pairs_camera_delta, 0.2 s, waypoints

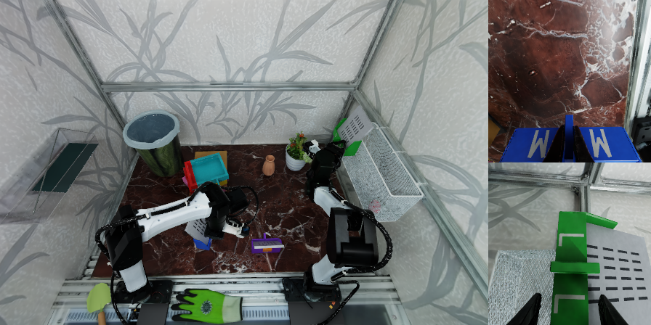R 384 -57 815, 71 -57 40, -7 -64 -77, 54. L -103 265 780, -10 64 76, -18 74 -65, 8. Camera 893, 0 -64 -77

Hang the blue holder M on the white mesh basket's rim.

R: position x=+0 y=+0 z=+0 rotation rx=+0.1 ry=+0.0 rz=+0.0 grip=+1 | L: position x=-20 y=-19 z=-22 rotation rx=+1.0 ry=+9.6 rz=+10.9 grip=-8
